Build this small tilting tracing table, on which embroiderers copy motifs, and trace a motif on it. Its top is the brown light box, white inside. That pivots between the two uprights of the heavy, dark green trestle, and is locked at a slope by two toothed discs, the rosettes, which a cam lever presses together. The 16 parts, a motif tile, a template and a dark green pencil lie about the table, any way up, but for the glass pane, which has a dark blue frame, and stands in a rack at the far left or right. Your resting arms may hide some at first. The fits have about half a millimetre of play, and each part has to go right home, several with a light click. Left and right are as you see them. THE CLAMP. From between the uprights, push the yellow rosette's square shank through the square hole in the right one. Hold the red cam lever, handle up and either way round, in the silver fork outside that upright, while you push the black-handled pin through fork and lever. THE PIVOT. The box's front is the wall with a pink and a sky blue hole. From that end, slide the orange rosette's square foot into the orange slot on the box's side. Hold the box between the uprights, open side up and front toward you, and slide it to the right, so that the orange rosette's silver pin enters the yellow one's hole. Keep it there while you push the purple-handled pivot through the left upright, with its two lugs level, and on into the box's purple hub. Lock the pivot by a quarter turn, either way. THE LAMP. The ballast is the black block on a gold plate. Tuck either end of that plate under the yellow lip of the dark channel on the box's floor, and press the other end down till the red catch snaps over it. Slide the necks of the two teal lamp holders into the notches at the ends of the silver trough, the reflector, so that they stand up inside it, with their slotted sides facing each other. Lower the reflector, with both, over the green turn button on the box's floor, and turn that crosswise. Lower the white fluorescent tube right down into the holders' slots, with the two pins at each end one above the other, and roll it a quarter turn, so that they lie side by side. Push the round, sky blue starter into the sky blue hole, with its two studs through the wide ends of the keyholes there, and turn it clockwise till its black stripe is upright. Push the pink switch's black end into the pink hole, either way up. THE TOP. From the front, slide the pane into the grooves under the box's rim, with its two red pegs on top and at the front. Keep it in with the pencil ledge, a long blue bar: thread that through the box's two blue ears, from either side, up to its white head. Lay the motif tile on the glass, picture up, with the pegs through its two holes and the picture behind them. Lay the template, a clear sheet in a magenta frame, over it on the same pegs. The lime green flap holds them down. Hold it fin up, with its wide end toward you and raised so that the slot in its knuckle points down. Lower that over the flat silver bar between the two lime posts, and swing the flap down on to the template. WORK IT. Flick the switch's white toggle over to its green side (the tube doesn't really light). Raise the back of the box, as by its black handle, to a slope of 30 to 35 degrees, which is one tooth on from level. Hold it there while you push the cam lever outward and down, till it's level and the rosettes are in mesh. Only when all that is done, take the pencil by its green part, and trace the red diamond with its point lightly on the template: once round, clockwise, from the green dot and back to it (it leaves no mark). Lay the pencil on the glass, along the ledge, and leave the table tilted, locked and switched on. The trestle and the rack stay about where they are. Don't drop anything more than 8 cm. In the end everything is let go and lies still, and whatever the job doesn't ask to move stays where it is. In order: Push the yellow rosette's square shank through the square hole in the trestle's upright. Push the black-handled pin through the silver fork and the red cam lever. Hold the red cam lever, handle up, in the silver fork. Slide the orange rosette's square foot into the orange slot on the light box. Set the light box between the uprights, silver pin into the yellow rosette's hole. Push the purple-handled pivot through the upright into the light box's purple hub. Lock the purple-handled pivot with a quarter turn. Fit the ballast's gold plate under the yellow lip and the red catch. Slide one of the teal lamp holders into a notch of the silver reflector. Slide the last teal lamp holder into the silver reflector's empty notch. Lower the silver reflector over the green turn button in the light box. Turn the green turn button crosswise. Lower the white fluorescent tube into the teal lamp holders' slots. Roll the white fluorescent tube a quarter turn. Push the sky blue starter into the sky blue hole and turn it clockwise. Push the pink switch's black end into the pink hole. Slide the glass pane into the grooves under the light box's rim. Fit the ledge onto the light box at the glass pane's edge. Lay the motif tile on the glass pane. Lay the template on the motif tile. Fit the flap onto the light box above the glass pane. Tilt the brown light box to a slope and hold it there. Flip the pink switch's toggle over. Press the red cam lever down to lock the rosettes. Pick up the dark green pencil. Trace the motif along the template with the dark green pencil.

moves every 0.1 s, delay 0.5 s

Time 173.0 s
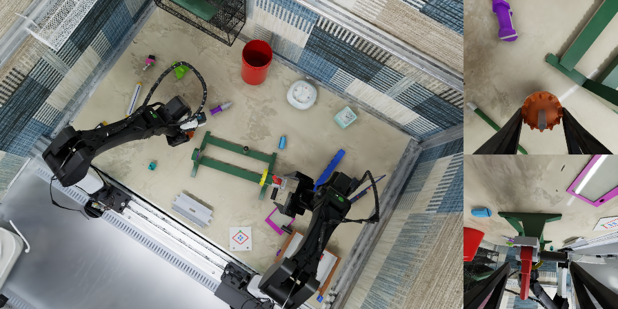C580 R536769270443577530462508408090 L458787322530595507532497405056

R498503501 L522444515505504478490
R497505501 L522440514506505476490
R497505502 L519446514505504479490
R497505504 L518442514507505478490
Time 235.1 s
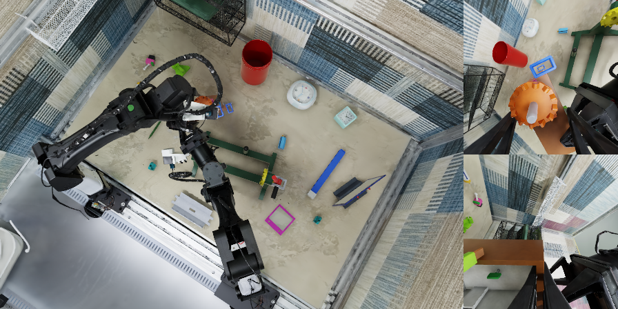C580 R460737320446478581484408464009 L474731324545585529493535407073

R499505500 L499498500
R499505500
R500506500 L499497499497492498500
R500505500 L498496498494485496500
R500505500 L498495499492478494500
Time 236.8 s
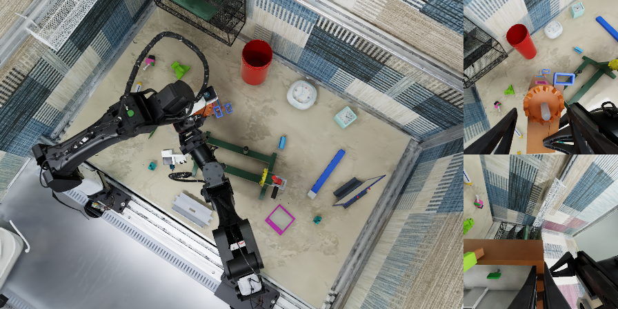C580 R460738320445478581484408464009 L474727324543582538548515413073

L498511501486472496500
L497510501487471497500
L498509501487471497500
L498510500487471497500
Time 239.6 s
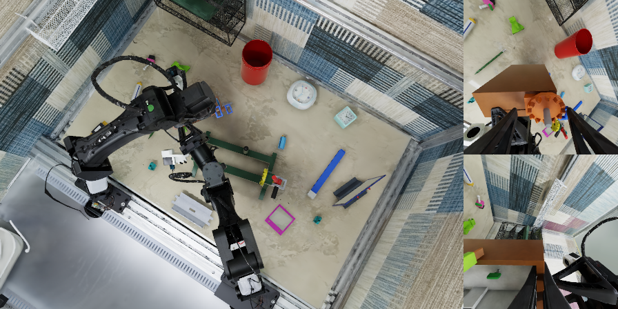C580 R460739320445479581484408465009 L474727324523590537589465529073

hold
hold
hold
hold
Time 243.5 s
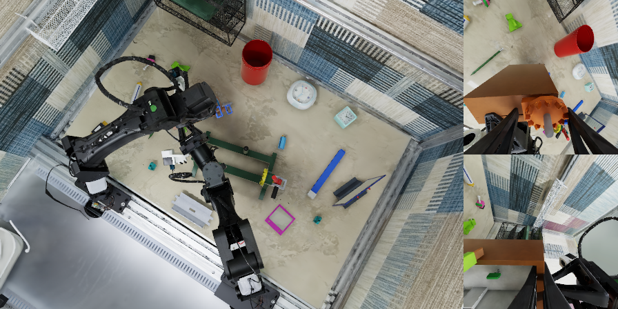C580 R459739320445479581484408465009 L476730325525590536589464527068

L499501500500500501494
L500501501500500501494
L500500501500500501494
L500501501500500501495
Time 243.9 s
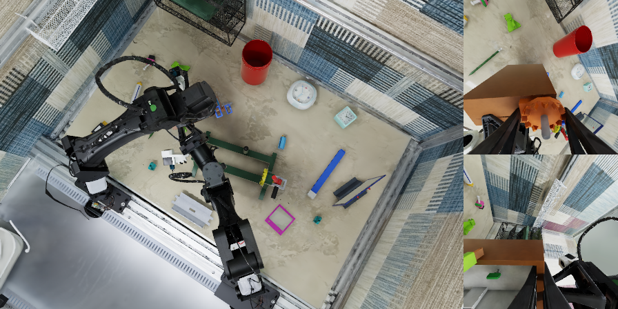C580 R459738320445479581484408465009 L476730325526589536589463527061

R501503500 L501502500500500501495
R501504500 L501503501500499501507
R501504500 L501504501
R501504500 L501503501
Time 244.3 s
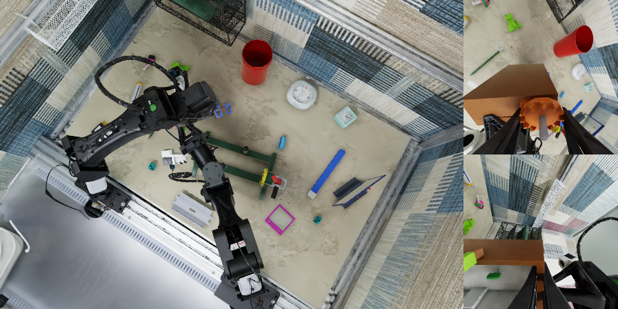C580 R459738320445478580484408464009 L476729325525590536589464527057

R501503500 L501503500
R501503500 L501503500
R501503499 L500502500
R501503499
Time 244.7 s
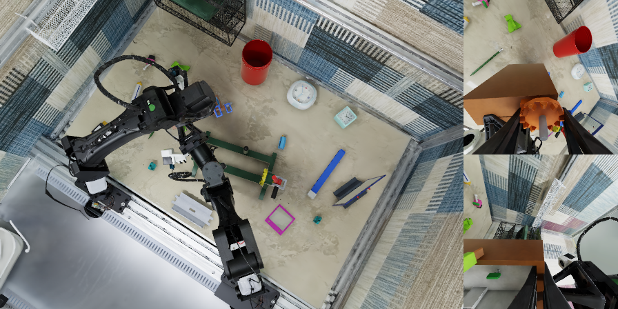C580 R459738320445478580484408464009 L476729325526590536589464526057

R501503499 L498501500499499502514
R501503499 L495501499499499503506
R500502499 L492501498499499504500
R500502499 L490500497499500503500
L488500497499500503500
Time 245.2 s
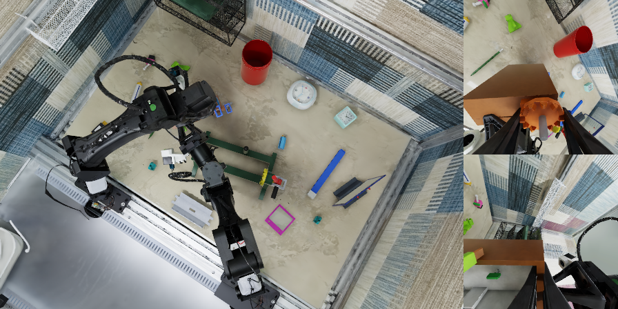C580 R459738320445478581484408464009 L476729325525590536589464527057

L487500496499500503500
L487500496
L485499496
R499498500 L484497496500499502500
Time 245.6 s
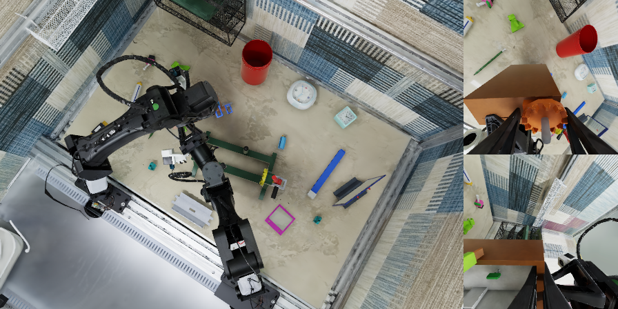C580 R460738320445478581484408465009 L475731325522591536590467528063

R500496500 L482495495
R500495500 L482494494500500502500
R500495500 L483494495
R501495500 L484494495
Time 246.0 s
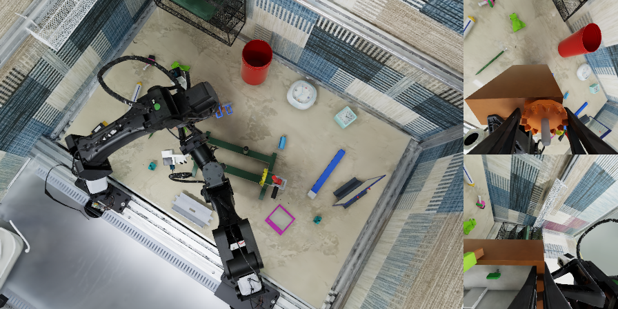C580 R460739320445479581484408466009 L475732325520591535591469528063

R502495501 L485494495
R502495501 L485494495
R502495501 L486494495
R502495501 L486494495
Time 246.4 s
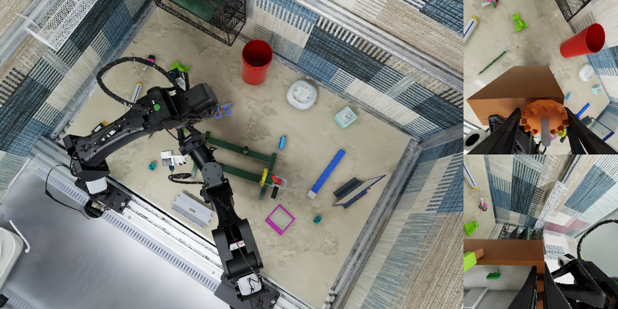C580 R458740319444480581484407466009 L473733324519592535591470529063

R502495501 L486494496
R504496502 L488495496
R505497503 L490497497
R507499504499503501493 L492499498
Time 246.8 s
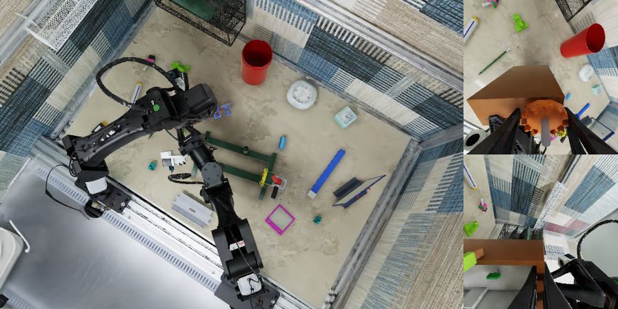C580 R458740319444480580484407466009 L473733324519592535591470529063

R507500505498504501493 L493500499
R507500505498504501493 L494500499
R507500505498503501493 L494500499
R507500505498503501493 L495500499
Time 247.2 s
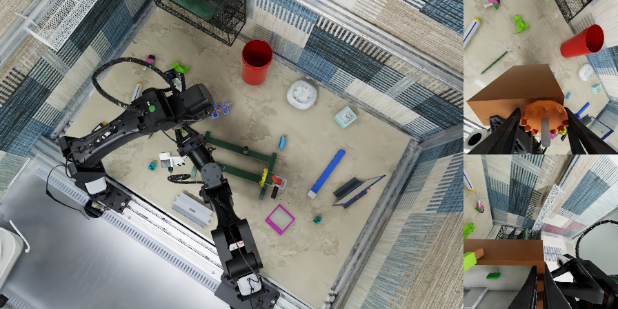C580 R457739318442478578484408463009 L471732323520591535591469528063

R506500504
R506501503
R506501503
R505501503
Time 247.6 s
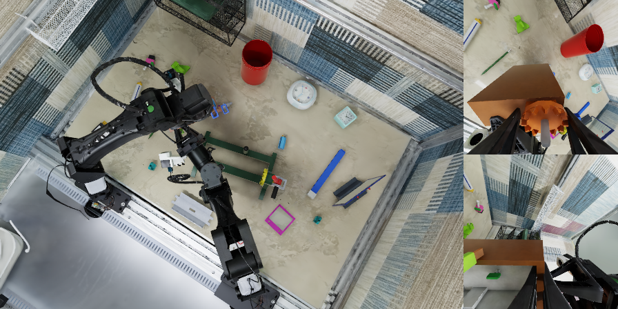C580 R457739318442478579485408463009 L470732323519592535591470528063

R505501503
R505501503
R505501503 L501497499500500500513
R505501503 L504494499500500500513
R504501502 L505489498501501496507
R502504500 L505488496502502494500
R500508499 L503486493503503491500
R500507499 L502476490506505485500
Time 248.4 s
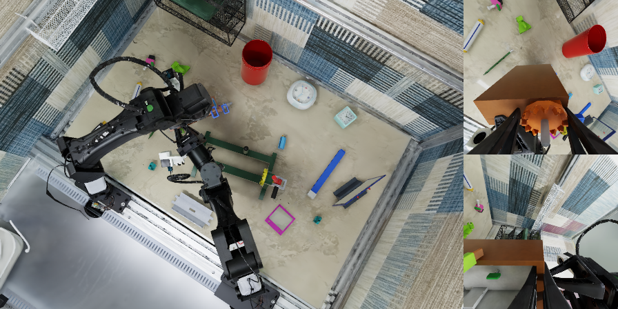C580 R457738319443478579484408464009 L469732323518592535591471528069

R499507499 L496466496507507481500
R500509500 L491458504509508478500
R502510501497501500493 L488456513509508477500
R493508496499497498493 L498460522510508475500
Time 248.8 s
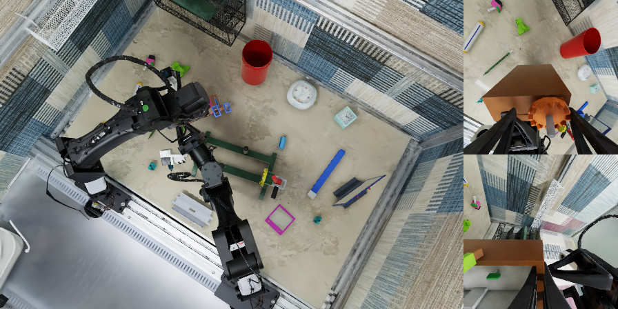C580 R458737319444477580485408463009 L470729323521591536591468528076

R474505486502490496493 L522474520508509478500
R465503483503487496493 L537486516506509483500
R469502484503487496493 L543491512505509486500
R480500489503490497493 L540491512504507487500
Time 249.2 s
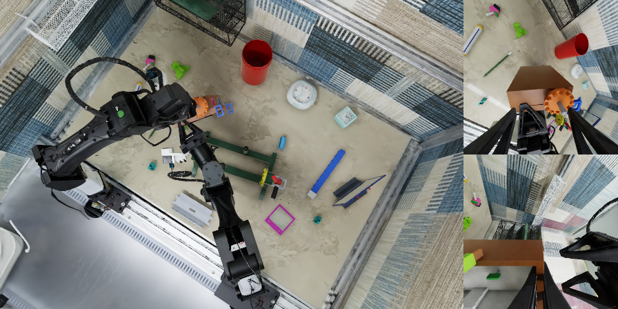C580 R463737322450478584484407466009 L461721322531586540588458524076

R492500494503494497493 L538491512504506488500
R498500498502497498493 L537491513504505488500
L534491513505503489500
L528489512505502489500
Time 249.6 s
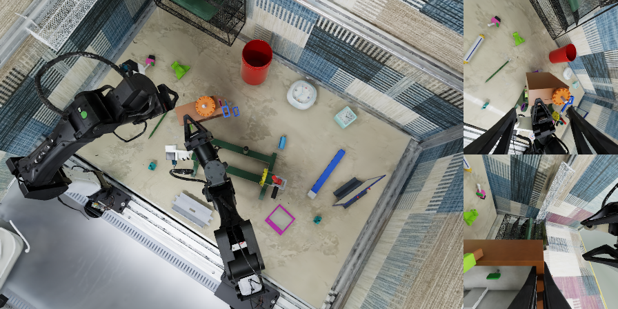C580 R462739321450480585484406469009 L454715324540581542583448520076

L522486510506501490500
R501502501 L516486508505501491500
R501502502 L513488507505500493500
R502502502 L509491506504500495500
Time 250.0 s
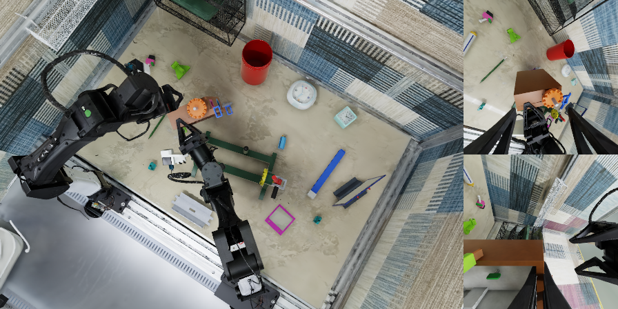C580 R459738319445479581484407466009 L458717325543581539583447517076

R501502501 L506494504503500497500
L502498503
hold
hold
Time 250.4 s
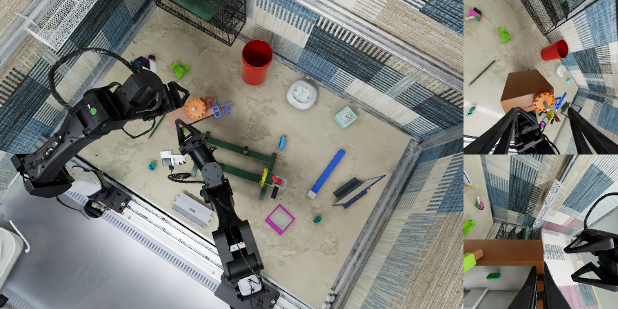C580 R459738319444479580484408465009 L461715327549577541580442515076

hold
hold
hold
hold
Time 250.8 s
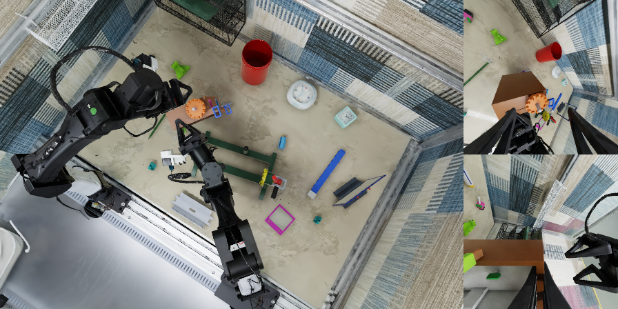C580 R459738319444479581484408465009 L463713328551575543578439514076

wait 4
R509493508495501506493
R516486516489502512493
R523481521484503517493
R525471524483504521493
R525464521483504523493
R524459517484504524493
R525457514484504524493
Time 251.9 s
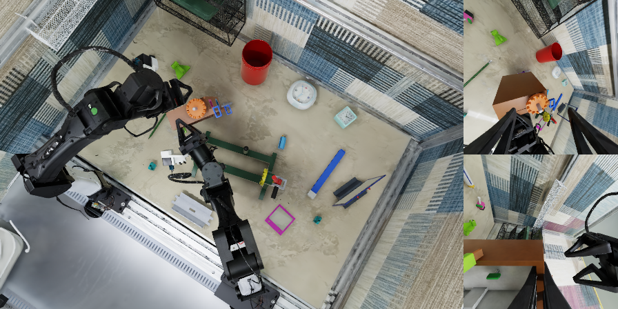C580 R460740320446481582486406469009 L463713328551575543578439514076

R525458513484505524493
R525462511484506524493
R525466510483506524493
R524470507483506524493
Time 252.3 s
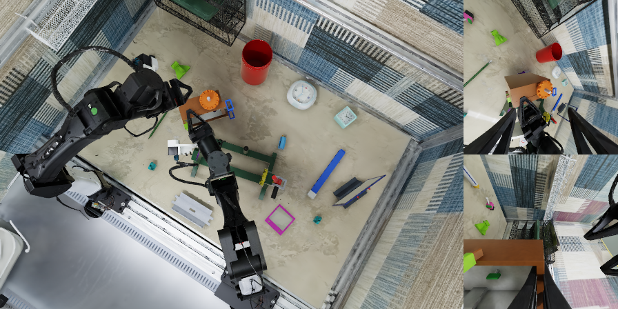C580 R468739328453490587502401489009 L463713328551575543578439514076

R524470506483506524493
R523470503485507523493
R520470501486507521493
R517470499488506519493
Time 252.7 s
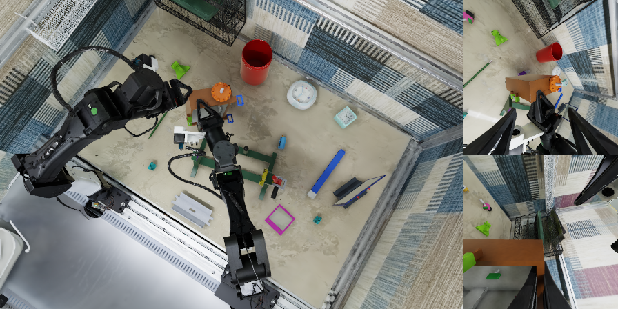C580 R475733333459495591520402503009 L463714328550575543578439514076

R515471498490506518493
R514472497491506517493
R514472496492506516493
R513471495493506515493
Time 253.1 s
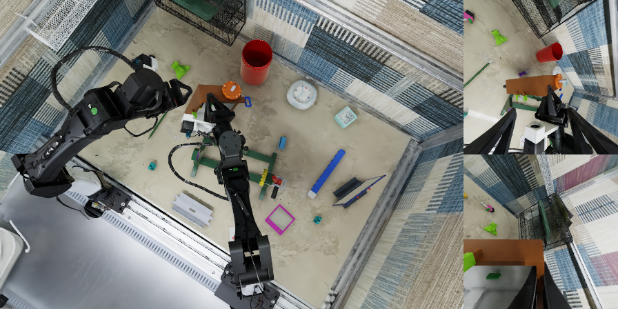C580 R483733336466505594538410519009 L463714328550575543578439514076

R513470495493506515493
R514469494493506515493
R514469494493506516493
R515470492492507516493
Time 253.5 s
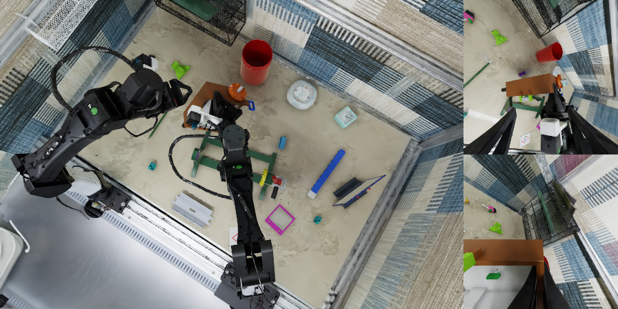C580 R487733338470514595551419528009 L463714328550575543578439514076

R515472491491508517493
R516475490489510519493
R517477489487512520493
R518481487486513521493
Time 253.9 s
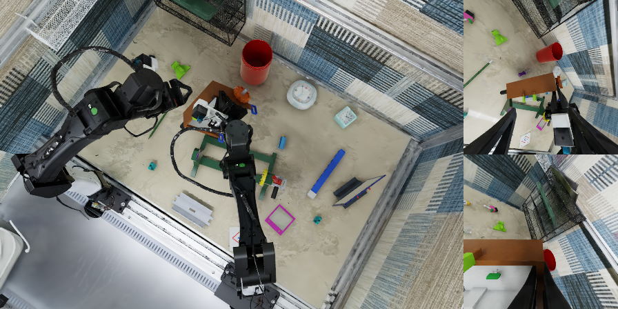C580 R491733338475522594562429533009 L463714328550575543578439514076

R519484485484514521493
R519489483483515521493
R518492481482515521493
R517496479482516521493
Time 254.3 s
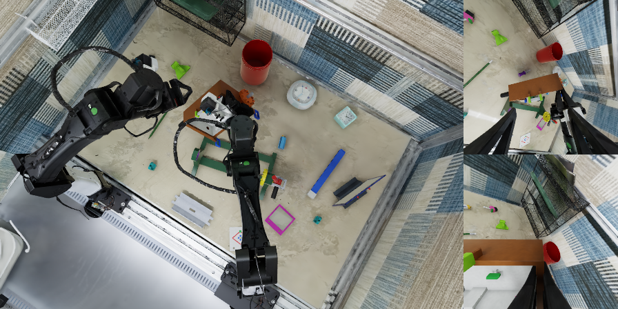C580 R496734338480531593573442535009 L463714328550575543578439514076

R515501477480516520493
R515505475479517519493
R514508474479518519493
R513514473478519518493
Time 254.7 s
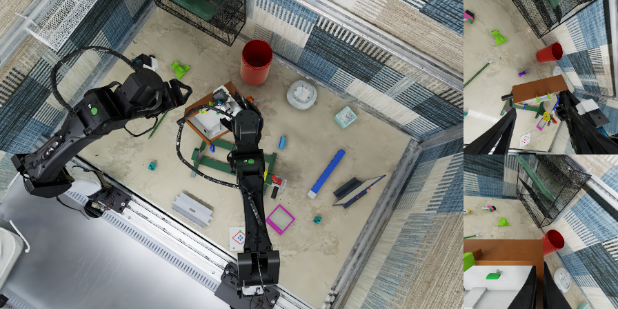C580 R503734336487543590586459532009 L463714328550575543578439514076

R512520471476519517493
R511524469475519516493
R511527468474520515493
R511530464473520514493
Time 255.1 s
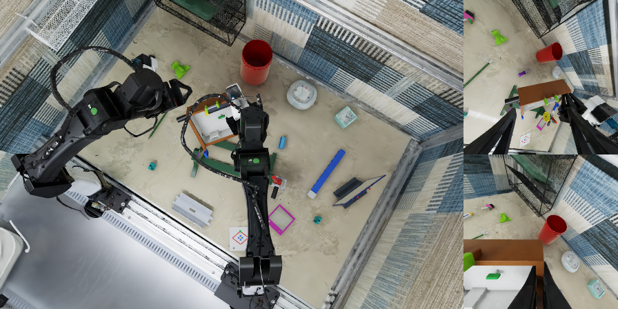C580 R507735332492554584593475525009 L463713328550575543578439514076

R510529462472521512493
R509529458471521511493
R508527455471521510493
R506526453472520509493
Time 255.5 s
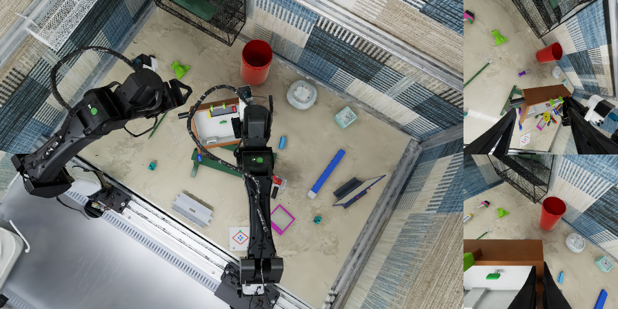C580 R512739325498569573599491510009 L463713328550575543578439514076

R506523453473518507493
R504520457476516506493
R502514465481512505493
R501512467483510504493
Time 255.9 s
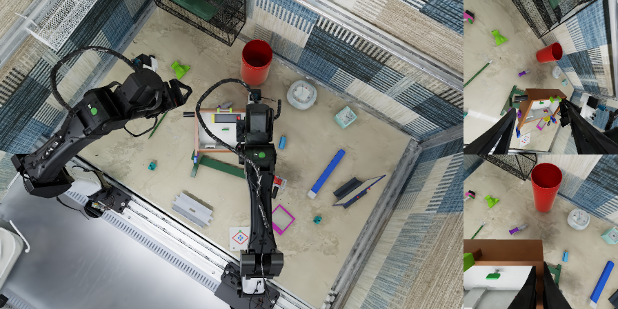C580 R515745318504582557600500494009 L463713328550575543578439514076

R500510469484509503493
R500509470485509503493
R500509471485508503493
R499509471485508503493
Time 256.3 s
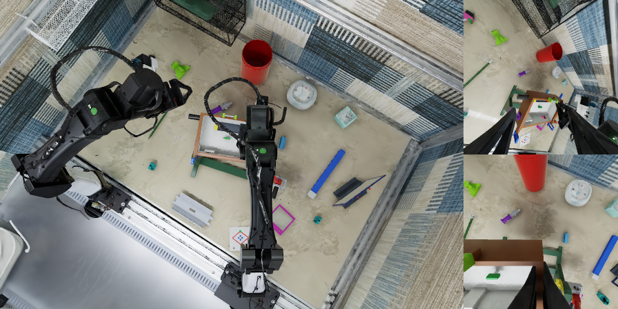C580 R517750311507591541598501481009 L463713328550575543578439514076

R499509471485507502493
R500509471485507502493
R499507472486506502493
R498506475488505502493
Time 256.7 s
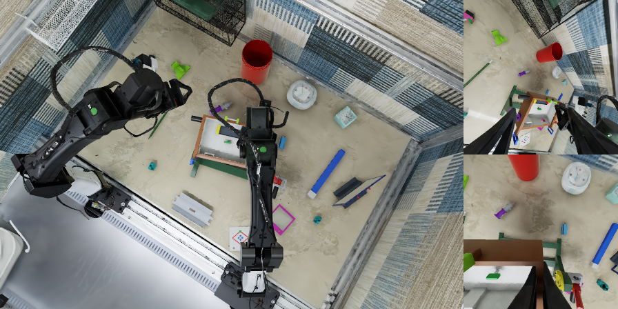C580 R518751307509593536597500476009 L463713328550575543578439514076

R498505478489504502493
R497504479490504503493
R497504479490503503493
R497504480490503503493
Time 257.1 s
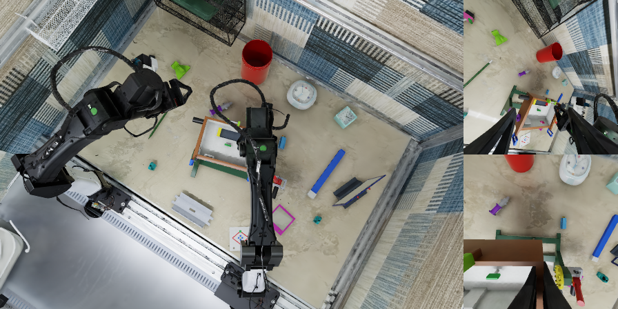C580 R518753305510595529596499472009 L463713328550575543578439514076

R498504481491503502493
R498504483492502502493
R498504485493501501493
R498503489495500501493
